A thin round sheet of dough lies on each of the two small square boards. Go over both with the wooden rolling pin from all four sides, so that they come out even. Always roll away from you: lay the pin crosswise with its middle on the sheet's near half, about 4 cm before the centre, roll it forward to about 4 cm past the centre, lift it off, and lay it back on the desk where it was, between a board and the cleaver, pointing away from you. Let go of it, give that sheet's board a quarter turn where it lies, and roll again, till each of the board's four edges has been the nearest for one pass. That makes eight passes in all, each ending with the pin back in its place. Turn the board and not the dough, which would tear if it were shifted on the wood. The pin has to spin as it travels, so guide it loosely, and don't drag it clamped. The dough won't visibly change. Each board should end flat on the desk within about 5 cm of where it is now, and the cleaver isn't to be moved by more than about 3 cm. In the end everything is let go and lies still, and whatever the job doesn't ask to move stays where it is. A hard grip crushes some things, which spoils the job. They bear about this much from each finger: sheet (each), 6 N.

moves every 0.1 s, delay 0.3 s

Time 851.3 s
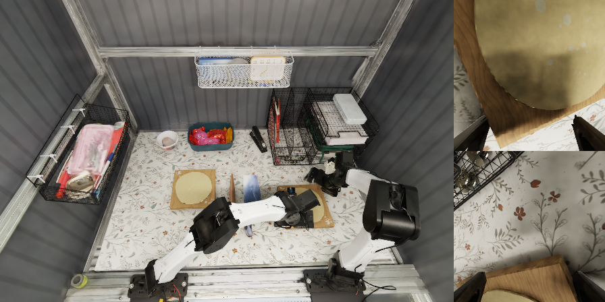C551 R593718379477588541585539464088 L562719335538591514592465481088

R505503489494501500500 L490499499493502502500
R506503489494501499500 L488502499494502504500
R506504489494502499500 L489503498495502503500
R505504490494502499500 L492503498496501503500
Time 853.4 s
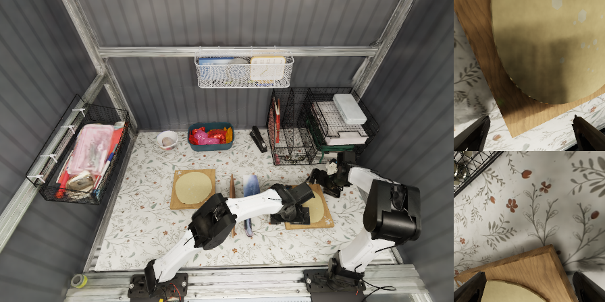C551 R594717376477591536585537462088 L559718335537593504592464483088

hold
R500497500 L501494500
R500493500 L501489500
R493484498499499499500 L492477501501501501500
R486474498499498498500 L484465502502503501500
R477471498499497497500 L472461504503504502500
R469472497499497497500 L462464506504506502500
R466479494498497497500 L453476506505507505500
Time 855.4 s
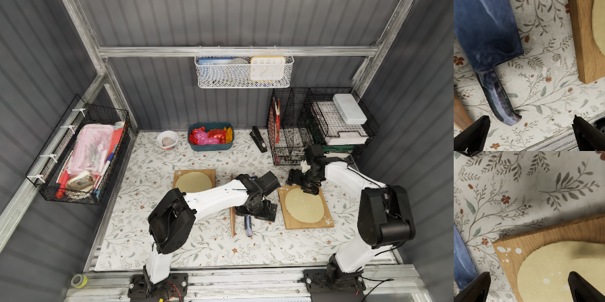C551 R567710370480595523593525474078 L523706337526596505592477468088

R475499495497500497500 L467498508506507505500
R477500495496500496492 L467497508506507505500
R476500495496500496492 L465498508506508505500
R471499495496499495495 L455501507506509507500
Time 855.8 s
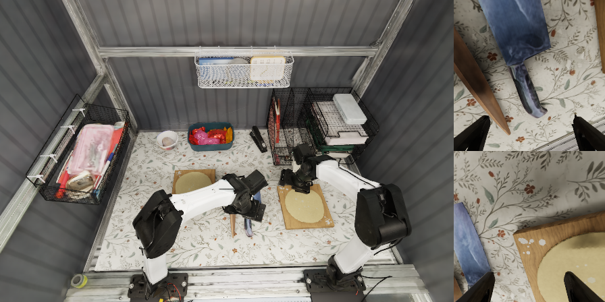C551 R558708369482596521595523478070 L511706339523597508591482463088

R476499494497499496500 L466500507506507506500
R477500493496500496491 L467499507506508506500
R477500493496501495492 L464500506505509506500
R471500494496500495500 L455501506505509507500
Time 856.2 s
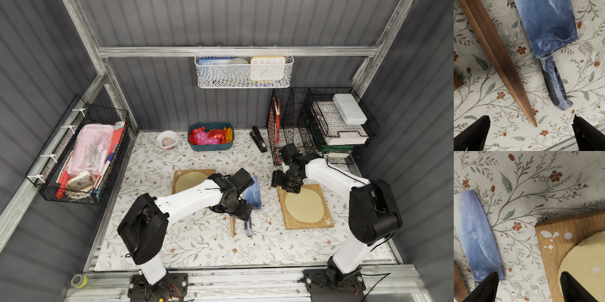C551 R549708368484597518596520481062 L500705341520597510590486458088

R477500494496500496500 L465499507505508506500
R478500493496500496491 L466499505505509506500
R478501493496500495491 L464501504505510507500
R472501492496499494495 L454502504505509508500
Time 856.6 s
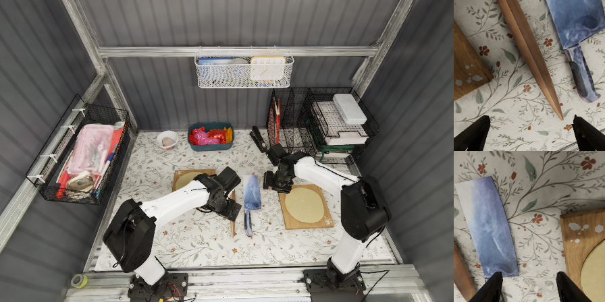C551 R540708367486598515597517484054 L488705342517598513588491453088

R477501492496499495500 L466500505504508507500
R478501491496499495500 L466499505504509507500
R478500491496499494500 L464501505504510507500
R473501492496499494500 L454502504504509508500
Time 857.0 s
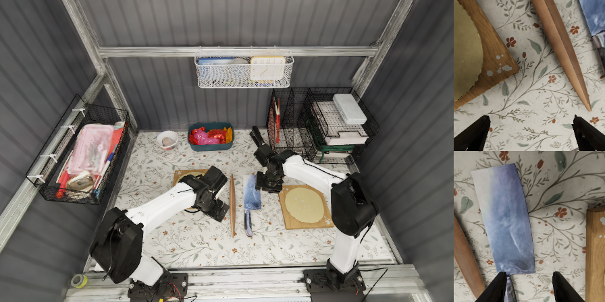C551 R531708366487598512598514488045 L477705343514598517586496449088

R478501492496499495500 L465500504504508507500
R479503490495499494500 L467500504504510507500
R480503490495499493500 L464502504503511507500
R473504490495499493500 L456504504503510508500
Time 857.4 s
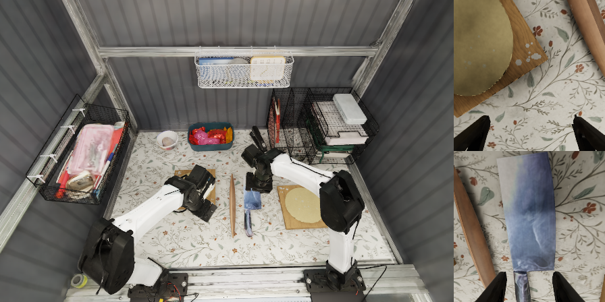C551 R522708365489599509599511491045 L465705345511597520583502445088

R480504489496499494500 L468502504503509506500
R483505488496499494500 L472502504503510506500
R487506489496500494500 L473503505503510506500
R484506492496500494500 L471503505503509505500
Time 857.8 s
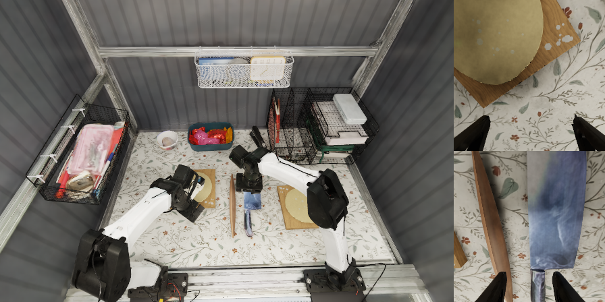C551 R513708364492599506599509495045 L453705346507597522580508441088

R485507491496499494500 L475503505503509505500
R488506490496499494500 L481502505503508504500
R495505491497500494500 L487502504502507503500
R497504492498501495500 L489501504502506503500
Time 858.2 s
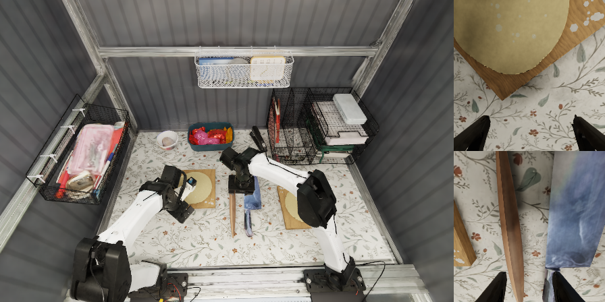C551 R506709362494600504600507497045 L444706347504597524577513437088

R498504493498501495500 L491501504502506502500
R496504494498501495500 L491501503501505502500
R495505494498500495500 L491501503501504501500
R496505493498500495500 L492502503501504501500
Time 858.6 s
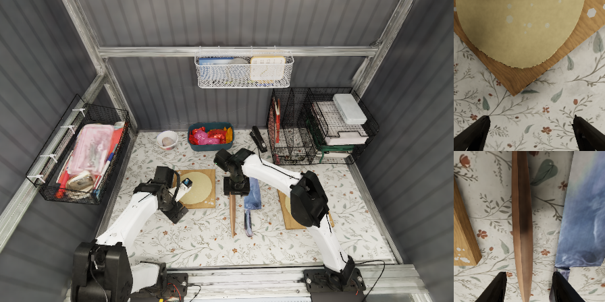C551 R503710361495600502600505499045 L439706347502596526574516434088

R497505492498500495500 L493502502501504501500
R500504494498501495500 L496502502501504500500
R501504495499501496500 L499501502501504500500
R503504495499501496500 L501500502
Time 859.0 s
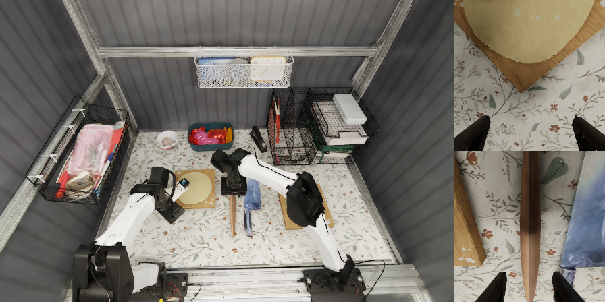C551 R500711361496600501600504500045 L435706348501596527572518433088

R504504495499502496500 L502500502
R504504495499502496500 L502500502
R503504495499501496500 L502501502
R503504495499501496500 L502501502
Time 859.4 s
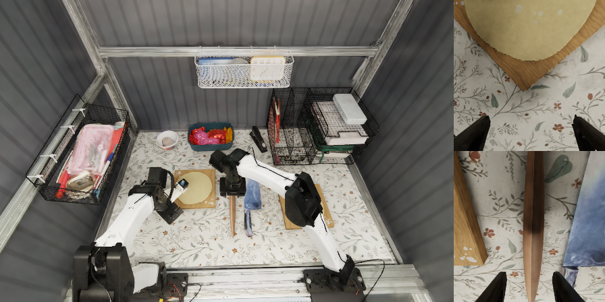C551 R500711361496600501600503501045 L434706348500596528571519432088

R502503497499501497500
R501501499
hold
R500498501
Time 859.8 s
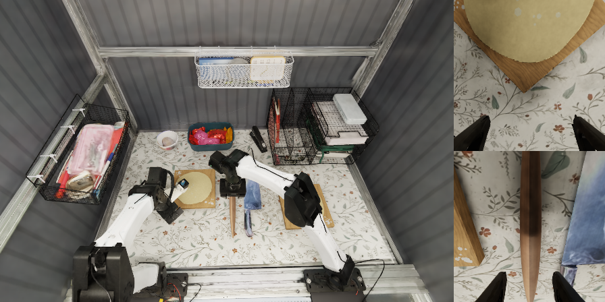C551 R500712359499600500600501500045 L435706348501596528570520431088

hold
hold
hold
hold
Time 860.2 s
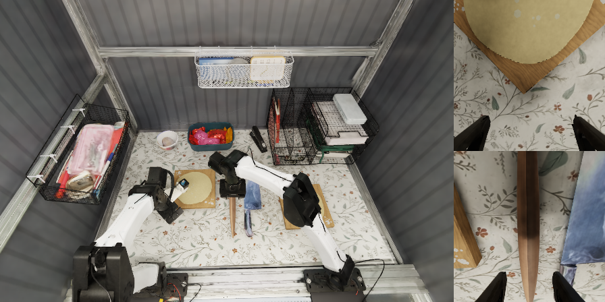C551 R501712359501600499600499499045 L435706349502596529570519431088

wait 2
R500508502
R499515502
R499519502
R501522501
R501522502
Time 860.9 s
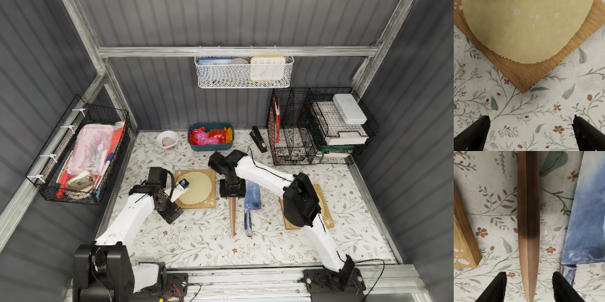C551 R500712359500600500600500499045 L435707348502596528570519431088

R501521501
R500520501
R501519501
R501519501
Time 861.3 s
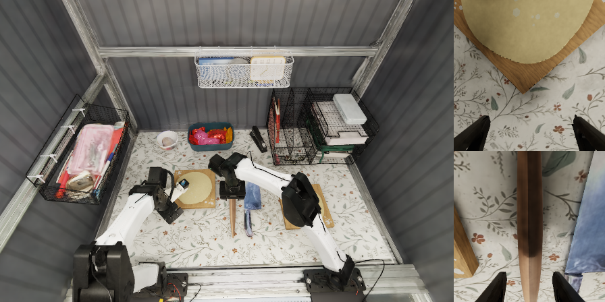C551 R500716359500600500600500499045 L435707348502596528570519431088

R502519500
R502517499
R502514499
R502511500
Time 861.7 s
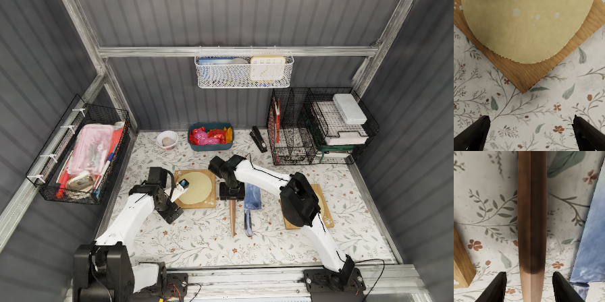C551 R500719360499600500600501499045 L435707348502596528570519431088

R503510500
R503510499
R503510499
R503509499
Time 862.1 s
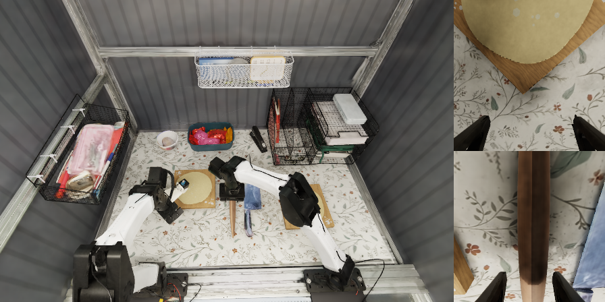C551 R500720360499600501600501499045 L435707348502596528570519431088

R502506499
R501502499
hold
hold
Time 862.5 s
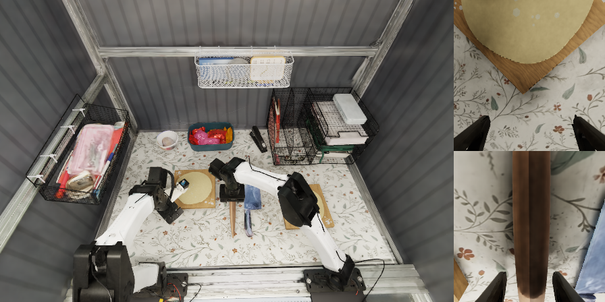C551 R500723359500600500600500499045 L435707348502596528570519431088

hold
hold
R499498500500499501474
R500498500500499501474
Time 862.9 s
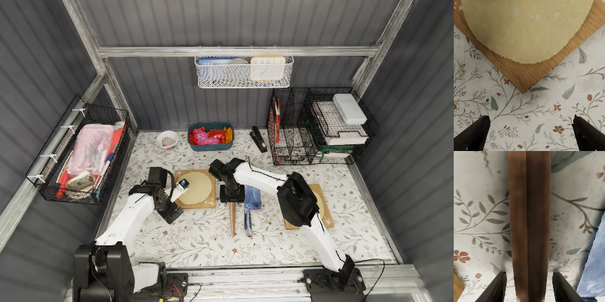C551 R500723359501600499600499499045 L435707348502596528570519431088

R499498500500499501486
R499498500500499501492
R499498500500500501493
R499498500500500501493
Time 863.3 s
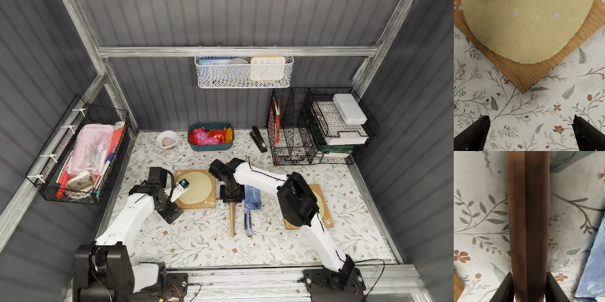C551 R500723359501600499600499499027 L435707348502596528570519431088

R499492500
R499486500
R505472498500496500490
R511457497501493500490
R523452496502486500490
R532450498504481501490
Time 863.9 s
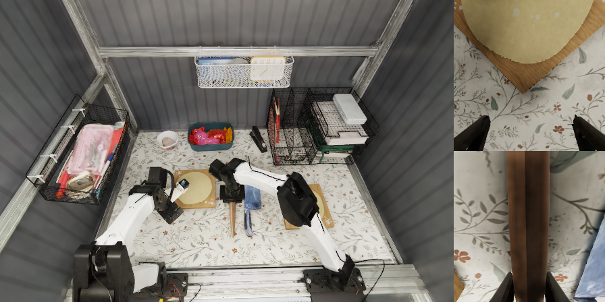C551 R501723359501600499600499500027 L435707348502596528570519431088

R529460499504484501490
R534475499504481499490
R537488498504477498490
R544493495504473497490
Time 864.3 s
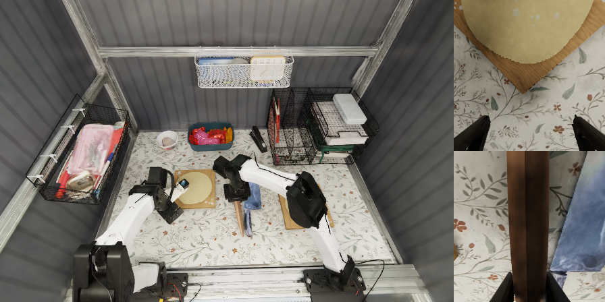C551 R507714357501600499599499513027 L435707348502596528570519431088

R544488499506471499490
R540484504508470501490
R538485505509469501490
R538487504509468501490
